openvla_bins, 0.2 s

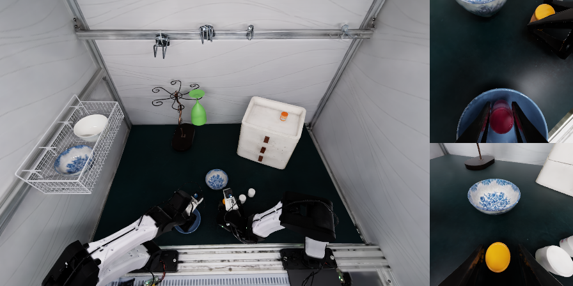R 55 272 884, -23 -33 92, 96 -23 16, 52. L -104 317 832, 32 29 90, 75 51 -43, 32. Camera 879, 0 -64 -76

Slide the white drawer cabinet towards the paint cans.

136 116 110 128 127 128 148 128 128 128 129 128 128 123
